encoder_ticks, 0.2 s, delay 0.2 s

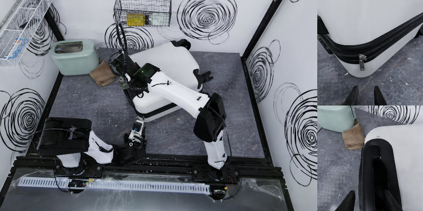R joints 56 114 111 -46 20 23, 345 98 249, 63 32 -71, 43 -90 -2, 43. L joints -85 99 20 44 -64 -31, 178 35 82, 93 -27 -26, -29 -96 -1, 24. Camera -176 -43 894, 51 0 -86, 3 -100 2
2684,3350,3314,1525,2276,2314,43,1085,3172,2273,2553,1321,1696,24

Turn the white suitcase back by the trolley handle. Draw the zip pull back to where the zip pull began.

2685,3346,3297,1523,2288,2314,44,1089,3173,2274,2557,1303,1700,23
